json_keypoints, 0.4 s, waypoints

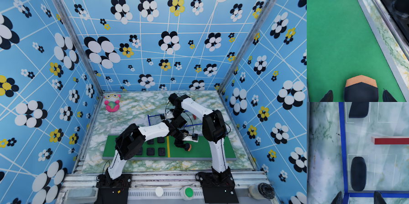R 375 -82 66, -4 16 -99, 98 18 -1, 39. L 191 -156 86, -25 -65 -71, -94 35 1, 63. Camera -112 64 893, 63 0 -77, -1 -100 -1
{"right": {"points": [379.7, -101.2, 183.9, 346.1, -87.3, 65.8, 403.8, -76.9, 65.2]}, "left": {"points": [221.4, -77.1, 171.8, 152.2, -141.1, 86.7, 230.0, -170.0, 85.7]}}

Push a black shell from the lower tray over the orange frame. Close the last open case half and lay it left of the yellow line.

{"right": {"points": [378.4, -99.2, 168.9, 345.5, -85.0, 50.8, 402.1, -74.9, 50.3]}, "left": {"points": [218.0, -74.9, 160.8, 148.5, -138.5, 75.8, 225.7, -168.1, 74.9]}}
